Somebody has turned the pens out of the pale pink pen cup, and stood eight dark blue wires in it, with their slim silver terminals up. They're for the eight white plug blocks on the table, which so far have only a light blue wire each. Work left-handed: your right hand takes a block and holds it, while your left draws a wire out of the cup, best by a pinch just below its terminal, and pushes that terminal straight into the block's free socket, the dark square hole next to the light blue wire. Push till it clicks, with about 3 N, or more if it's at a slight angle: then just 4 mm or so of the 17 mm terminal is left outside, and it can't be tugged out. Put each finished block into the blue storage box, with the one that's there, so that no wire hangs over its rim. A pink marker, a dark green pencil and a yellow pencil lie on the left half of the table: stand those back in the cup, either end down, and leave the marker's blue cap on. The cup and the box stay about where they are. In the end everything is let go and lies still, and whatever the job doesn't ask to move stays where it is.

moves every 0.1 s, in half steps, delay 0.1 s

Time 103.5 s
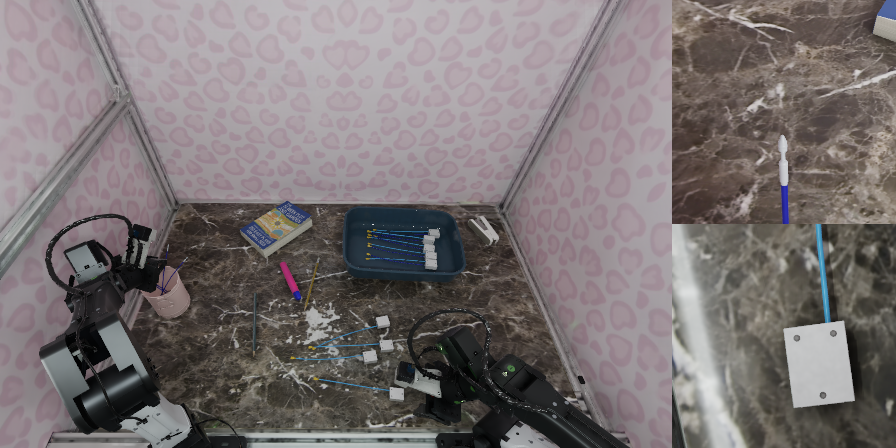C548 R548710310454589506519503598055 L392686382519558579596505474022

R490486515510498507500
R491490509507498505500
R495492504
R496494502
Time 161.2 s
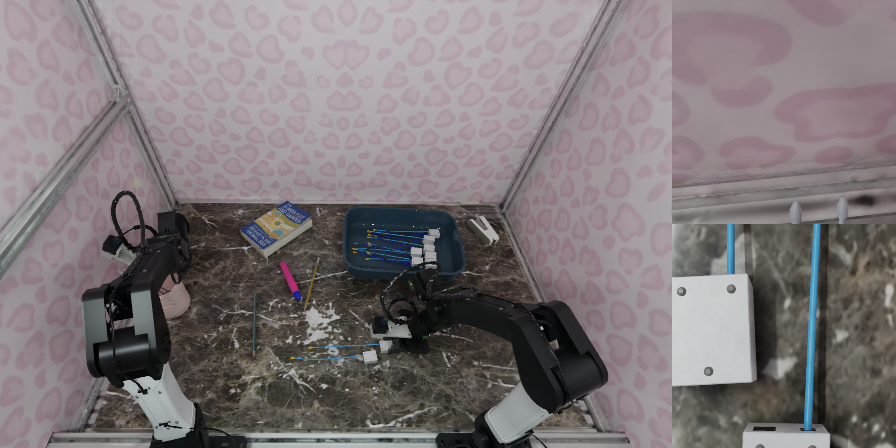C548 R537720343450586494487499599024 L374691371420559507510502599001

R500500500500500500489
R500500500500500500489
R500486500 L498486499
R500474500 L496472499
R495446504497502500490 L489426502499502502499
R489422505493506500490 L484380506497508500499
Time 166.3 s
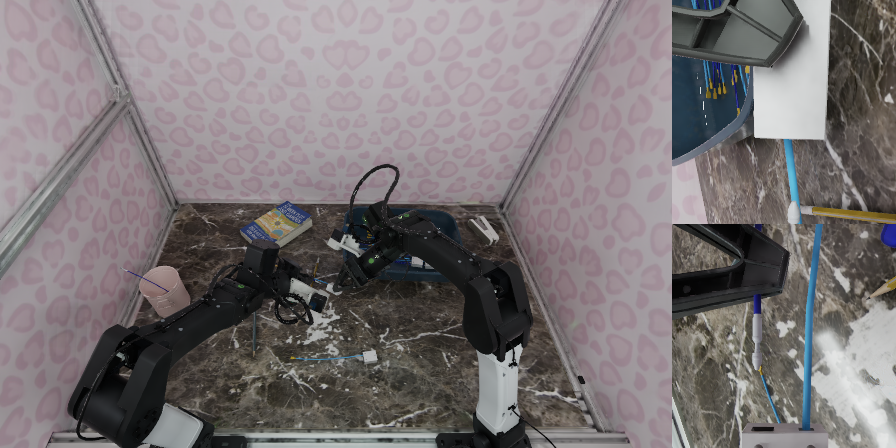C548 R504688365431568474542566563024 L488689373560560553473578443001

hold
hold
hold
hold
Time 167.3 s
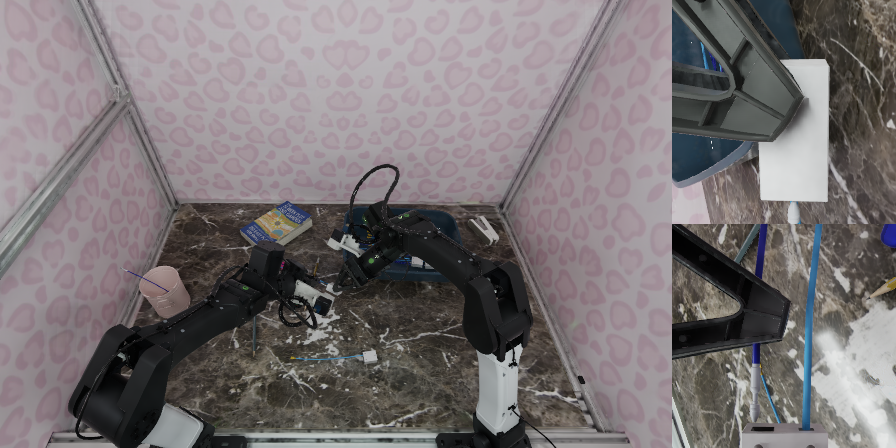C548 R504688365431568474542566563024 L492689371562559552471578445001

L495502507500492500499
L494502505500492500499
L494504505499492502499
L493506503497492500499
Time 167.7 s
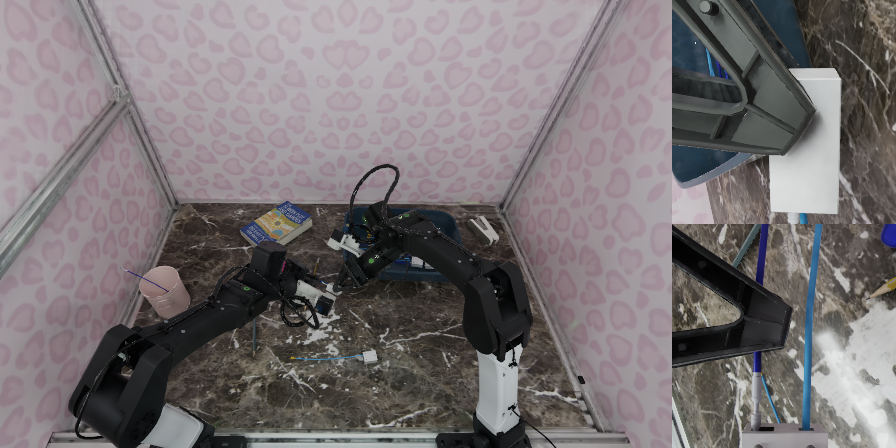C548 R504688365431568474542566563024 L493688371561559553472579445001

L493506503497492500499
L493506503497494500499
L494506501
L496506499
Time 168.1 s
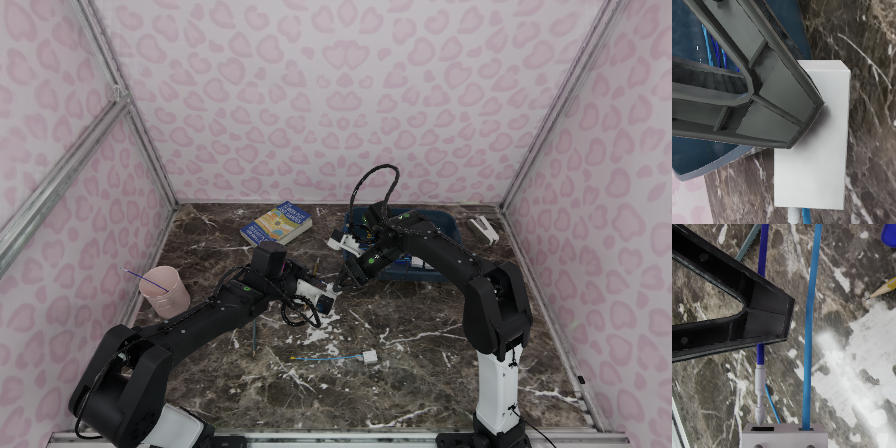C548 R504688365431568474542566563024 L492688372560559554473578444001

L497506498
L498504499
L500504497
L500504497
L500504497
L500504497
hold
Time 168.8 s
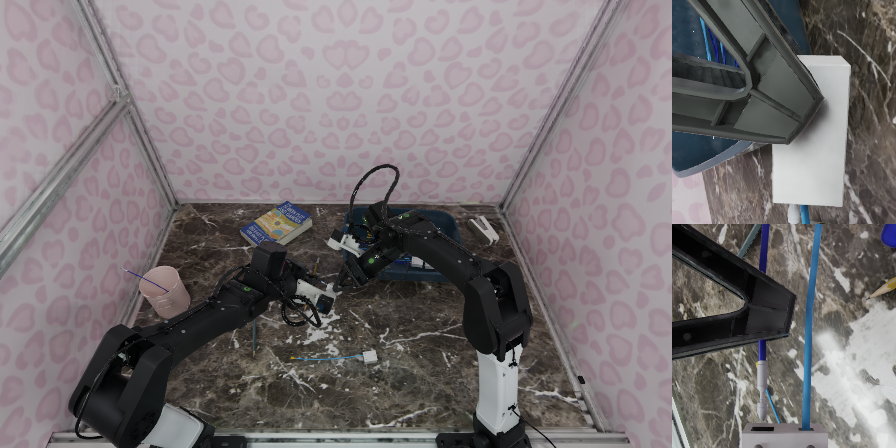C548 R504688365431568474542566563024 L492689372560559554473578444001

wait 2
L501502498
L504502498
L505500496
L508500496
L509500494
L511500495
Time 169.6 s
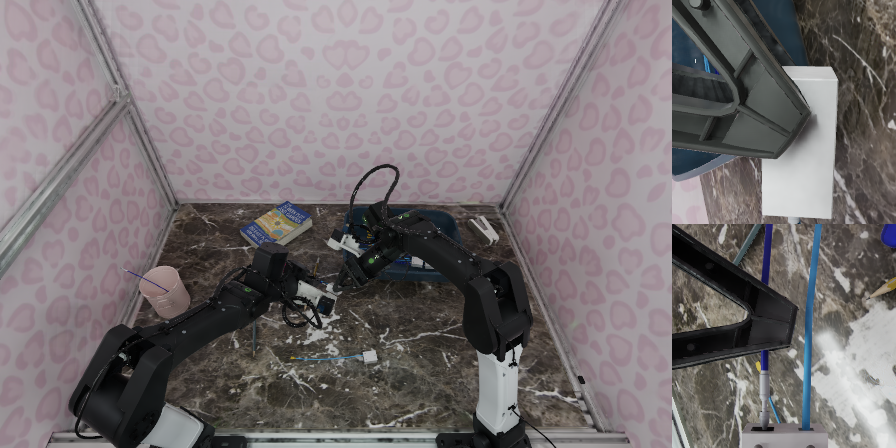C548 R504688365432568474542566563024 L493689371560560554473578443001

R497498505502498501490 L514498490500504497499
R491496509505498503490 L520498485498508496499
R481488521512498511490 L533494474497514493499
R471478531519498515490 L544492465497520491499
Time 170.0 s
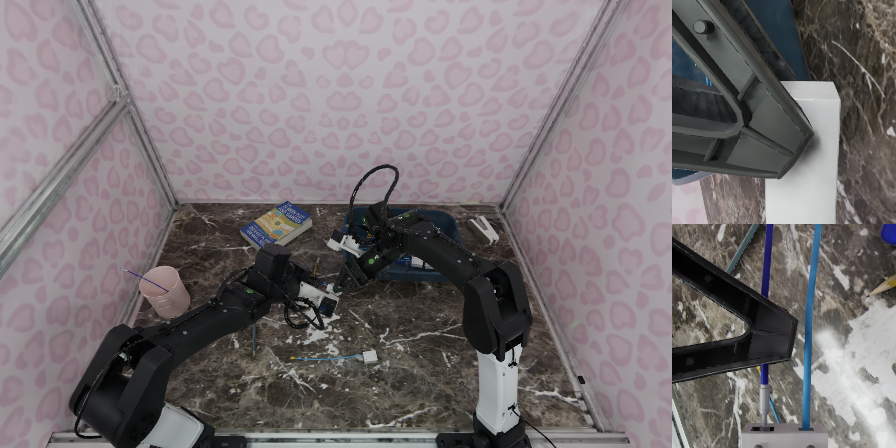C548 R504689365432568473542566563024 L494689370560560554473578443001

R471478528519498515490 L540492467497520491499
R473478528517498514490 L531494470496516492499
R488488514507500507490 L512498486498508496499
R502496501498500499490 L497500500500498500499
R503498500 L490502508499496502499
L482502512500492503499
L482502512500492503499
L485502511500494503499
L486502510500494503499
L486502510500494503499
L486502510500494503499
L486502510500494503499
L487502508500494503499
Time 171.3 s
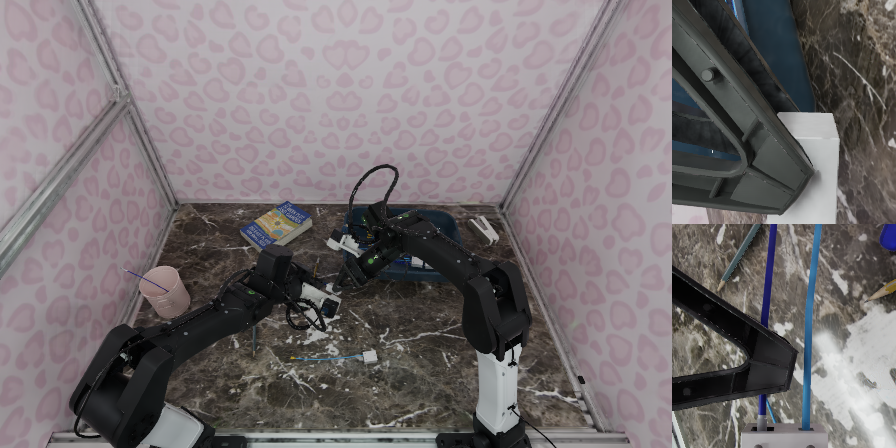C548 R503689365432568474541565564024 L495689370561559553473578444001

L488502506
L489504505
L489502505
L492502504
L492502504
L492504504
L492504504
L492502504
L492502504
L492502504
L493502503
R502498497 L493504503499498502514
R502498497 L493504503499498502507
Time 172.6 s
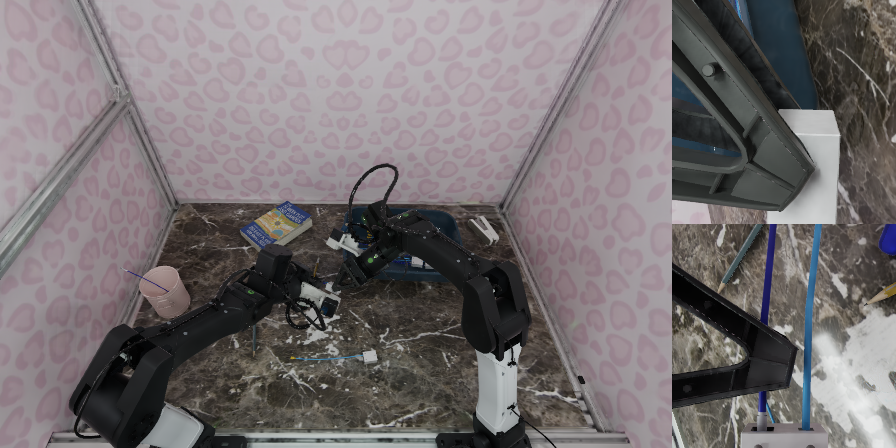C548 R503688365432568474541565564024 L495689370560559554473578444002

L496502502
R497498505 L524494487501510496500
R494496508505500503490 L533490484501514491500
R494496508505500503490 L532488486501514491500
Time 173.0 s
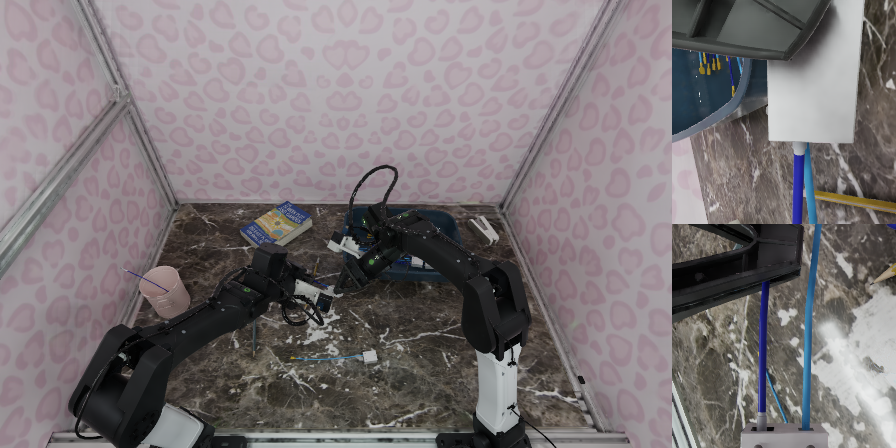C548 R504689364433569471542567561024 L489691373552562558474577441005

R494496508505500503490 L526488487501512491500
R494496508 L513482485502510494500
R495498507 L498478482501506496500
R515496520510498500490 L470470477499492494517
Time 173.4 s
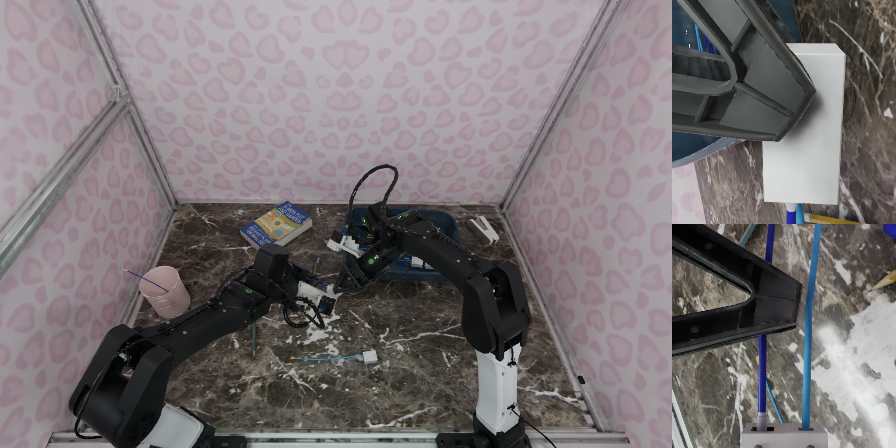C548 R504689364432568473542566562024 L492690371557561556474577442005

R536496535518496498490 L446464472496480492517
R578494567535488495490 L427472476488458486509
R617500591547484489490 L411482492481438485500
R641506606559480482490 L400496503474420482500
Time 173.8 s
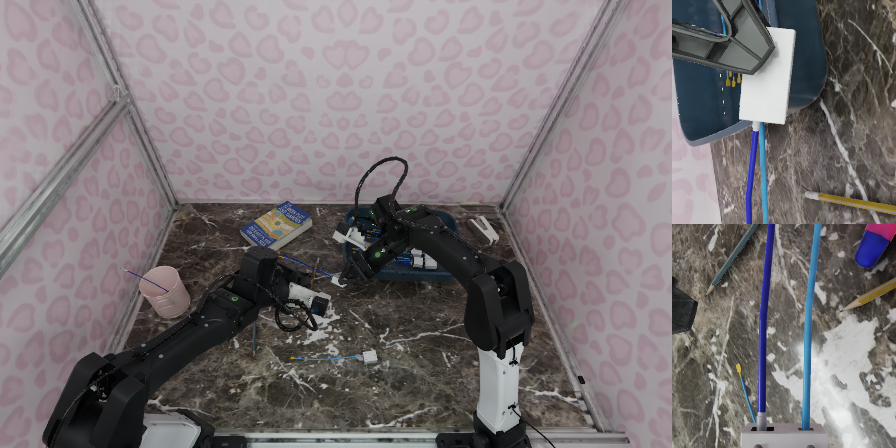C548 R509685372431569480538559571024 L487683367556557560483579441022

R647518605559476478490 L393504511469408478500
R644528598559472475490 L386506513468400475500
R644528598557470474490 L382506513467396474500
R643526599559470475490 L379502513469394474500
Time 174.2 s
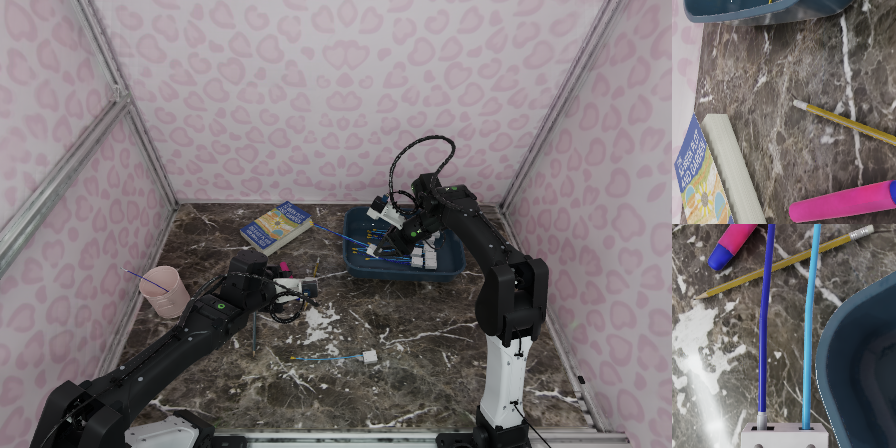C548 R532681392435576501535529589024 L474682368536561571517570431022

R642522601559470475490 L379494513471392475500
R631532596554472474490 L379482513475392473500
R621542592548472473490 L380482511475392473500
R594578575530478467490 L379494506473392476500
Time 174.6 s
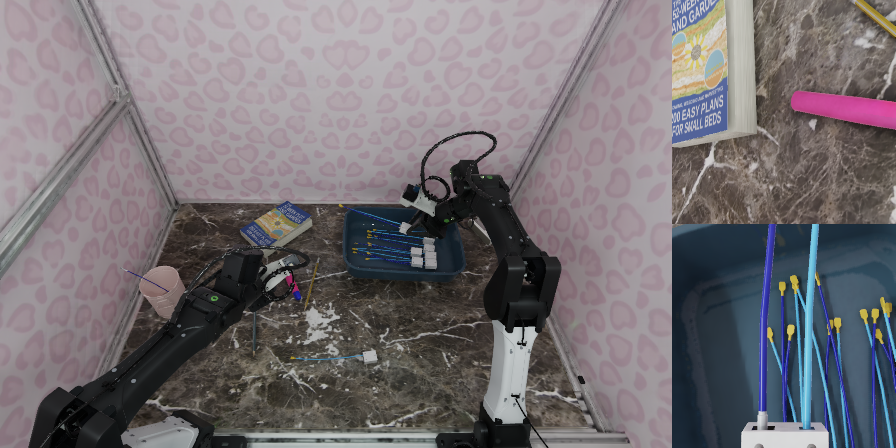C548 R554680409441578521527494596024 L459680370510569572558555440022

R572608565518484464490 L381500500470394477500
R542646544497492459490 L380500494478394480500
R524666536486498456490 L378498493485394482500
R514662529483502459490 L376498489499396487500
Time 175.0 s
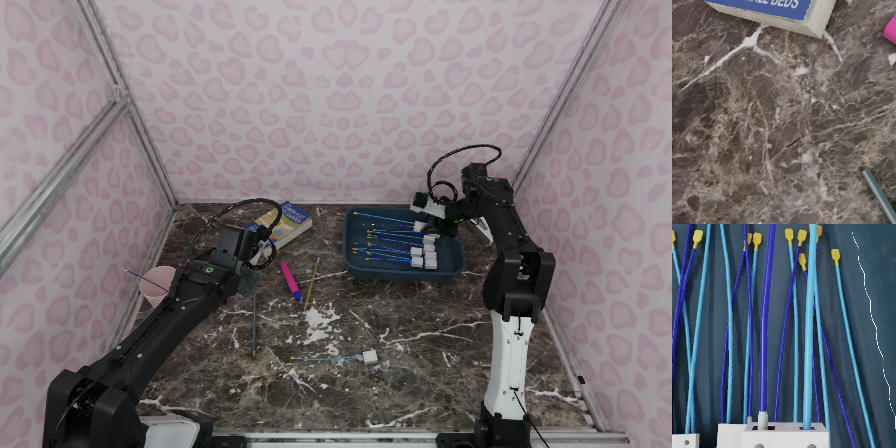C548 R565693420451583526518481596024 L444679372487578562587539470022

R510648521483504461490 L374496492510396492500
R510604514488504472490 L371494493522396500500
R513568509494504481490 L369486499530394506500
R512538504496504488490 L370482502535394510500
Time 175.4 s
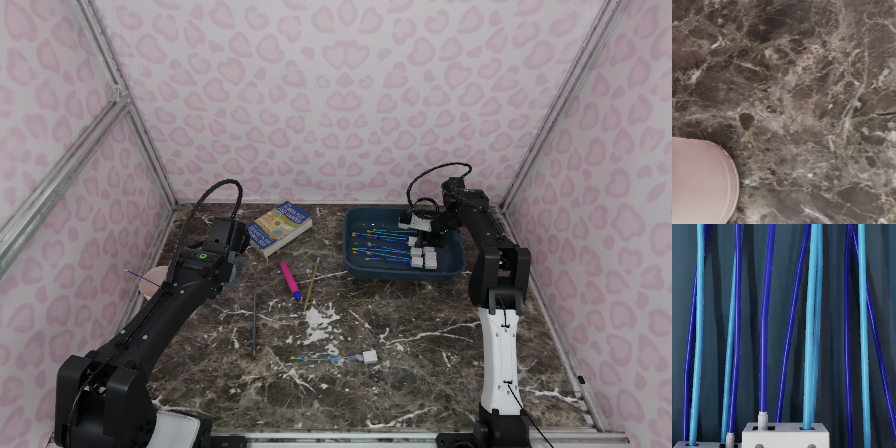C548 R565713423463591520515485598024 L428681372464578551593533516022

R509526501496504492490 L367476502538394512500
R506528495493504493490 L367474502540394513500
R506528492493504493490 L367474498540394516500
R506528492493504493514 L370482495537394516500
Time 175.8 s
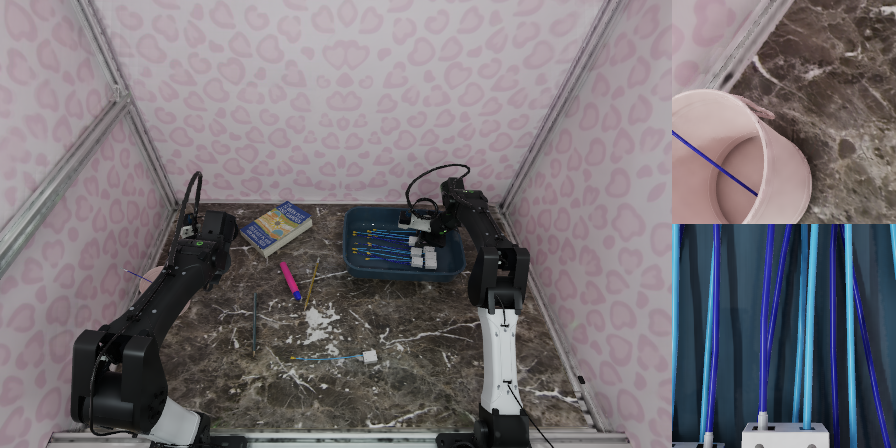C548 R566713424465591522515483597024 L411681374441571539573527563022

R506528492492504494509 L372490488536396518500
R504500483493504495506 L381502483532404517500
R500474478497502498500 L390512477527412517500
R495422462500500500500 L406516474519432515500
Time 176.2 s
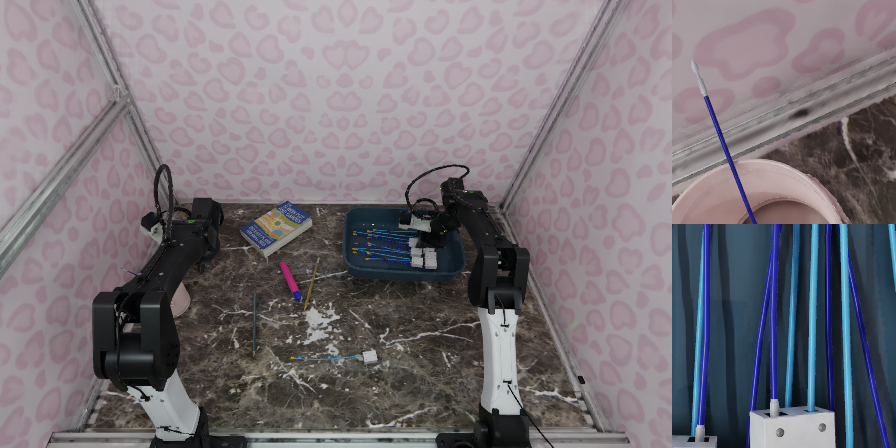C548 R567714424467592522516483597033 L394683377426564518533513593022

R490362454509498501500 L421518474511450515500
R475340424509494504522 L442510474504468515500
R460348399508488506522 L459502481500482514500
R440408358496480509513 L471494485497490515500
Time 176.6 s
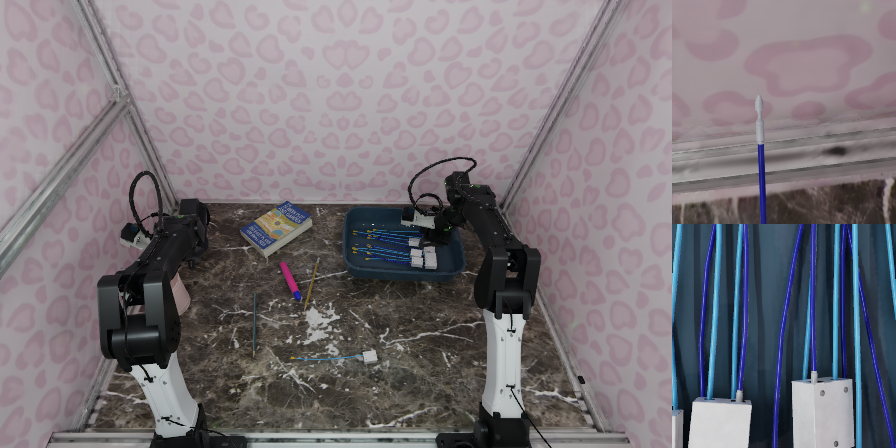C548 R566701417467592523515481597048 L384688376423563505510505599022

R428462338486474512500 L478492487494492513500
R420496325481470513500 L480492483491494513500
R416500330484470516500 L479494481489494512500
R418498338490472518500 L479494481489494512500
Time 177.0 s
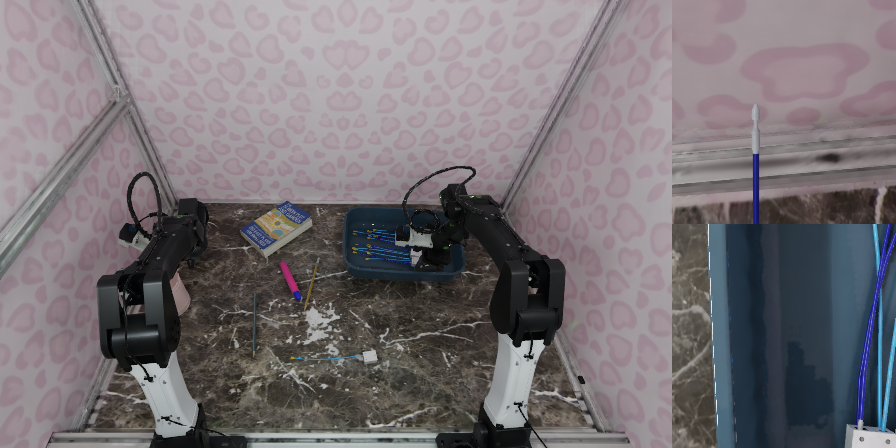C548 R556697390463592508504493600055 L384687377422563506509502600022

R420500339495474518500 L479494481489494512500
R423514341497478518500 L483496483489494512500
R425528345499480519500 L489498485490496508500
R427536356500486517500 L495498489492498504500
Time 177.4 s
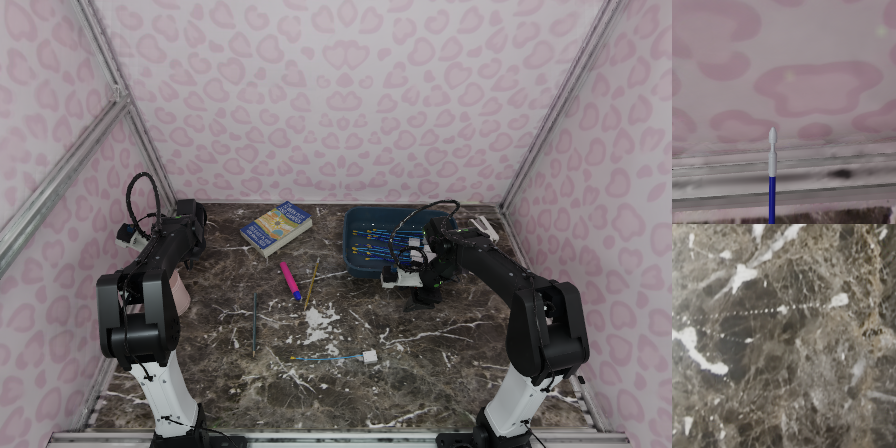C548 R544702362458591496489500599055 L382687375420560502507505600022

R431538369502488518500 L499496494
R442524408504494515500 L498496499
R454512441504498515500
R469496481505504513500 L500498503
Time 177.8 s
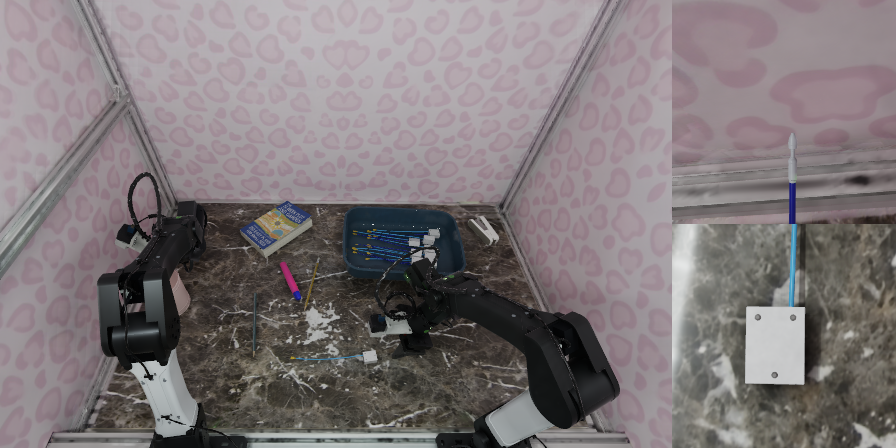C548 R536710338456589489480503598055 L381687374419558500506508599022

R481490496504504512500 L500498503
R487486501503504509500 L502498504
R490486498501502508500 L502498504
R492486494500500507500
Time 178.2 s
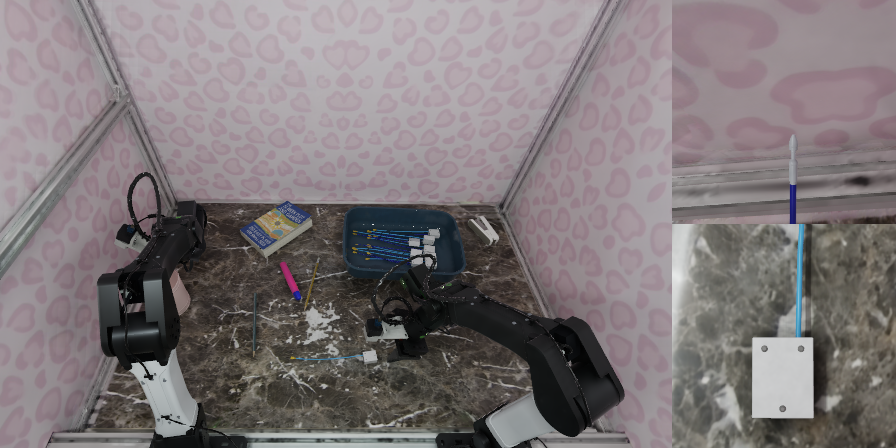C548 R533711338454588491482500598055 L381687374419558500506508600022

R493488493500500507500
R496490492
R497494493
R498498496
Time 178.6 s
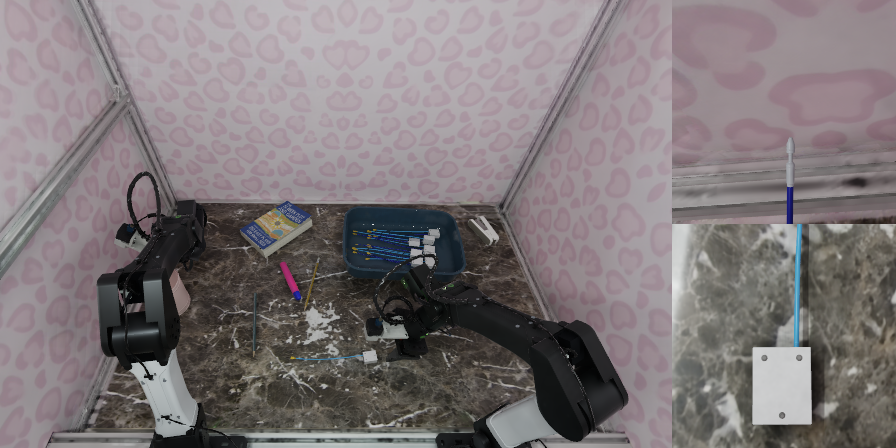C548 R533709337451587492482499598055 L381686374419558500505508600022

hold
hold
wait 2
R492508504503500500500 L491496506508502499500
R482514512506500502500 L482492512516504499500
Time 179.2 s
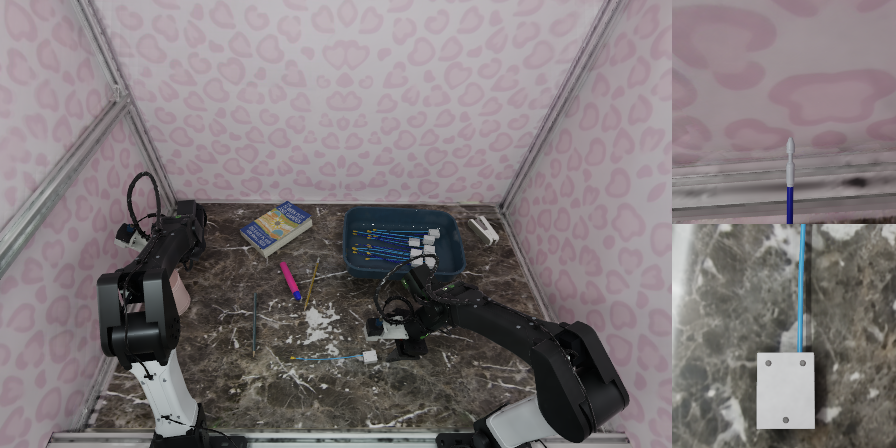C548 R532709337451587492482499598055 L381686374419558500505507600022

R472530509 L470490508517506500500
R468546507 L461488500516506501500
R472558502500502497500 L471490499510506502500
R477556506 L483496503506506502500
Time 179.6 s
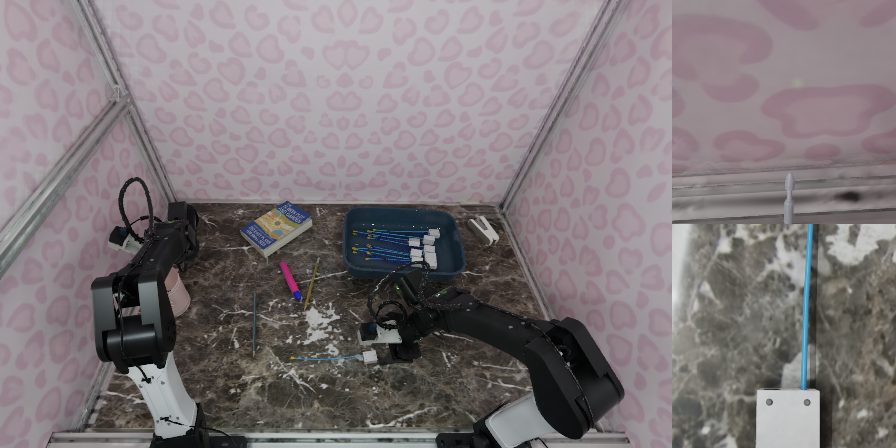C548 R528713336449586491480498598055 L376687374419558503505503600022

R488542511501504496500 L497510505497506500500
R495532511501504496500 L500524500493504500500
R501522513502504497500 L500526497491504499500
R503518509 L499532494488502499500
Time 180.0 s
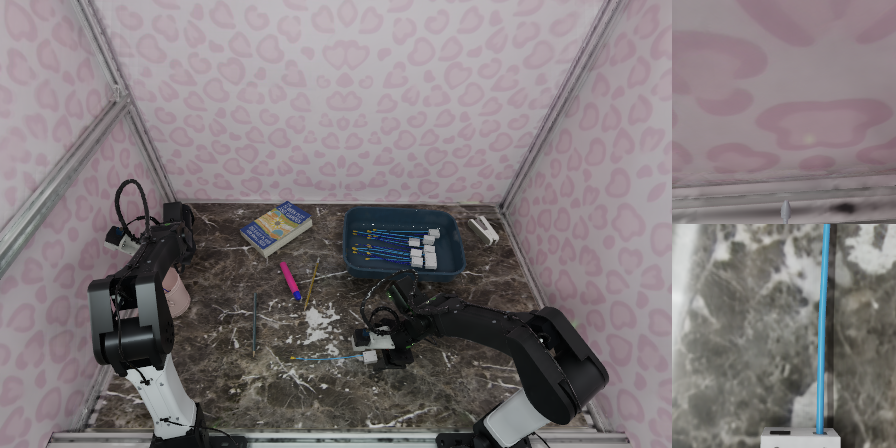C548 R526718335449586490481500598055 L375688375418558504507502600022

R504514508 L499526494488502499500
R504512508 L499520494491502499500
R504512508 L499512494493502500500
R505510506 L499508494
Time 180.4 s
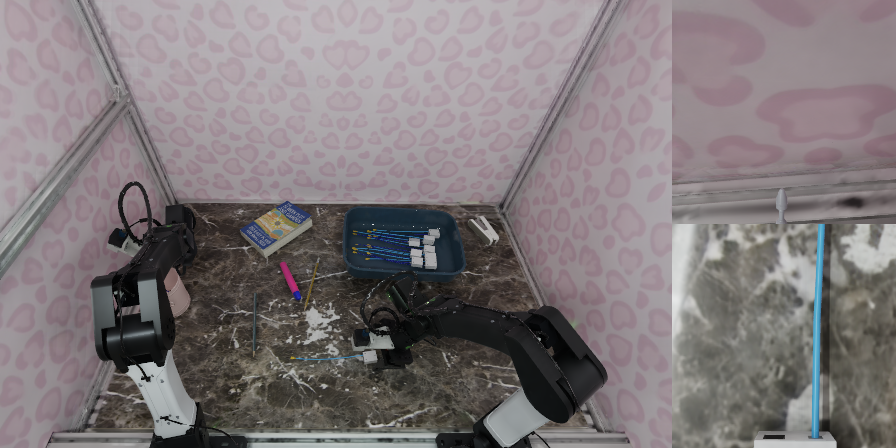C548 R525719335449586491481500598055 L375690375419558503507505600022

R504508505 L499508494
R502504504 L499508494
L499508494
L499508494
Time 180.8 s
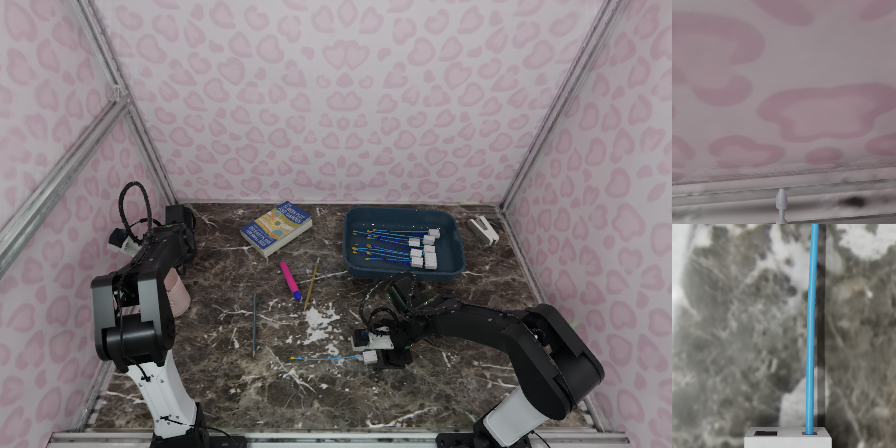C548 R526720336451587491482499598055 L375691374419558502507506600022

L500504497
hold
hold
hold
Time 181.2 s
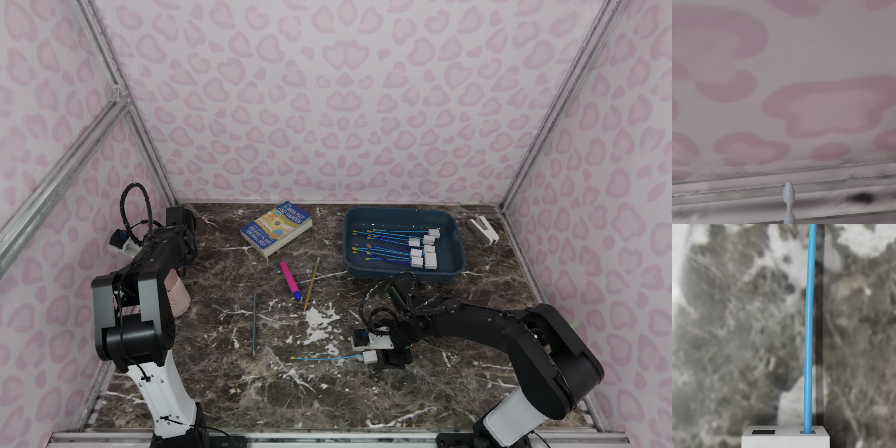C548 R526720336451587492482499598055 L375692374419558502508508599022

R500498500500500500460 L499500502502500501478
R500498500500500500460 L499498502502500501478
R500498500500500500475 L499498502502500501492
R500498500500500500489
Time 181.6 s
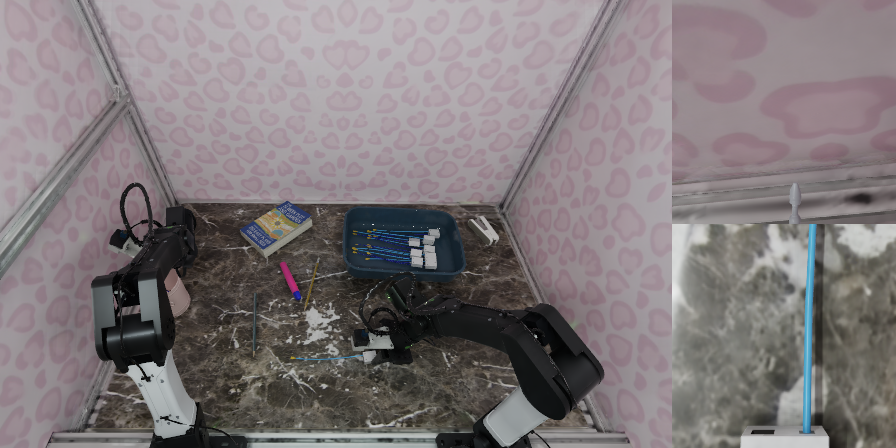C548 R526720336451587491482499598024 L375692374419558502508507599001

R500498500500500500489
R500498500500500500489
R500484500 L497486498
R500470500 L496472499
R495442507497504500490 L487424501500502500499
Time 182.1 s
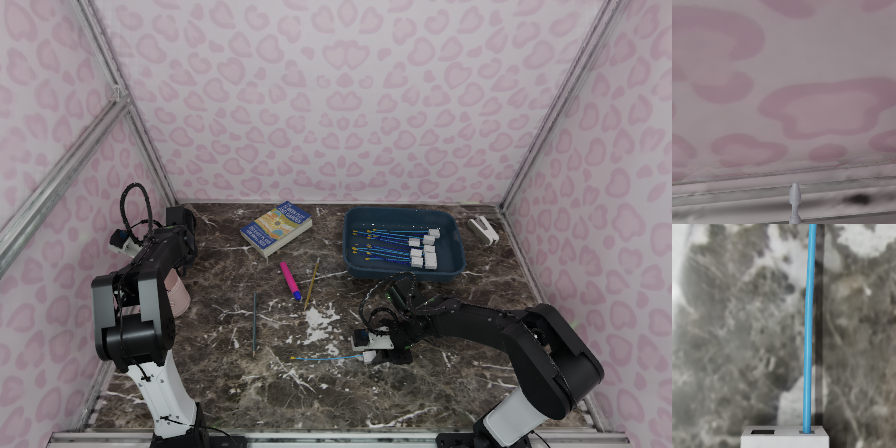C548 R526720336451587491482500598024 L375691374419558502508507599001

R490416515494508501490 L481378506500506500499
R479406527485518504490 L485336507498514499499
R473412532473526503490 L497320500496522499499
R465428536456536504490 L526342491488538496499
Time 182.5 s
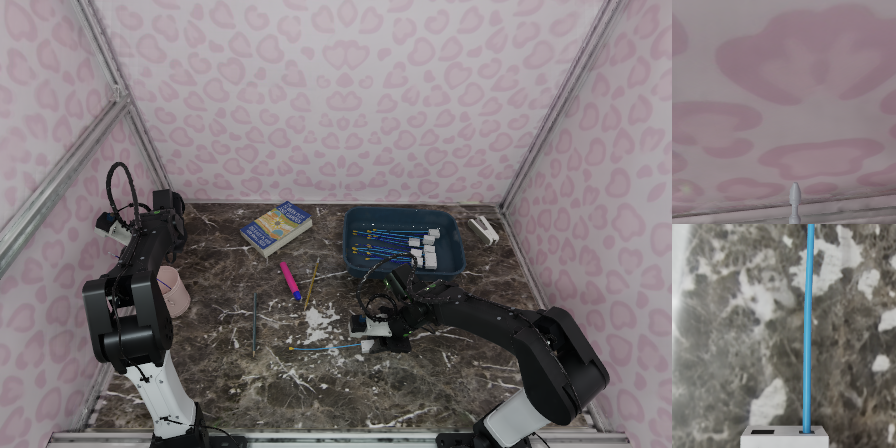C548 R523709340450586492487502599024 L371676377418557504510508599001

R457444541443544504490 L546372486481548496499
R455452544435550506490 L577428488472566495499
R454450546434552508490 L596462496469578495499
R450444548433554509490 L616490505466590496499
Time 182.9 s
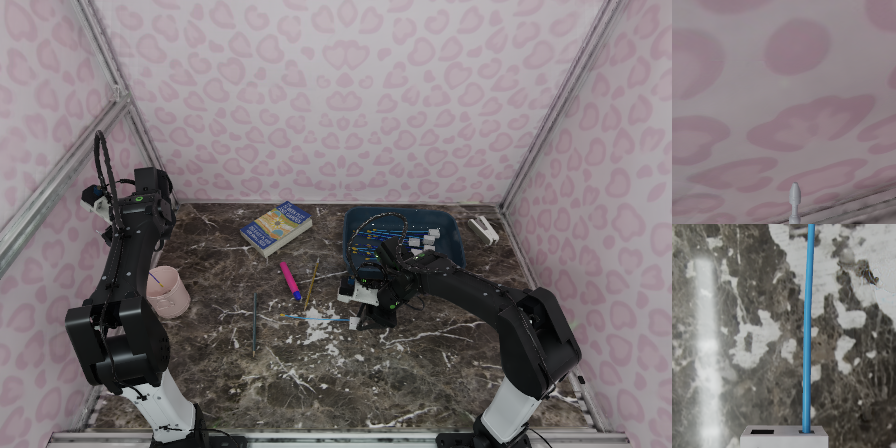C548 R516701350446583485507522597024 L376659374420558515531517594001

R447442548433554509490 L618498512471594497499
R448444547433554509490 L619498517473596496499
R452446545435552509490 L621496519476598496499
R464456531445542508490 L626494519476598496499
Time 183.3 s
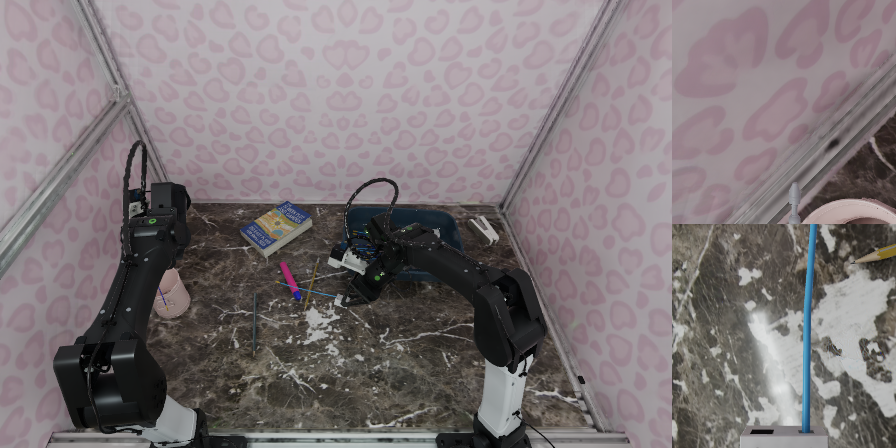C548 R507693361438576478530548582024 L393661372433565535567533567001

R474464521457532506490 L627496518476598496499
R485476507469520505490 L629500514476600496499
R492484501479512505490 L631504508475600494499
R497490500489506505490 L633510502480600498499
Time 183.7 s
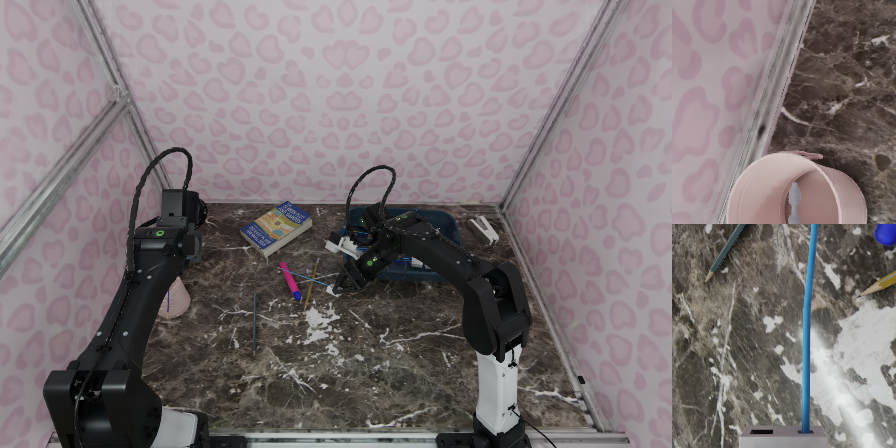C548 R504690364434571475541562566024 L409663374454573551589539525001

R497490500494502505490 L634510501484600501499
R498492503495500507490 L630514498497600508499
R498492503497500505490 L627512503511600512499
R498494503 L625510506521600515499
